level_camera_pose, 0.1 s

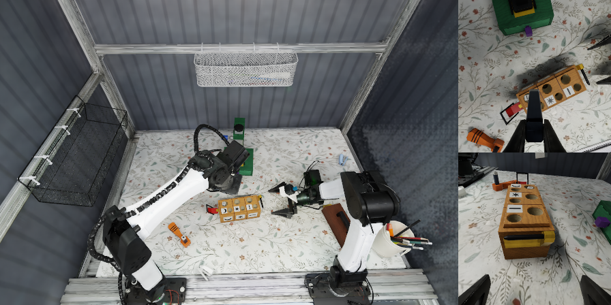R 172 834 421, -96 28 1, -2 -8 100, 92. L -11 670 402, 12 92 37, 95 0 -31, 17. Camera 880, -1 77 63, 100 1 0
R543708355404528501498492600092 L497667350512592537595500469017

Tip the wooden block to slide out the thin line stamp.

R538710352404526491490500600092 L497667350512592537595500469000
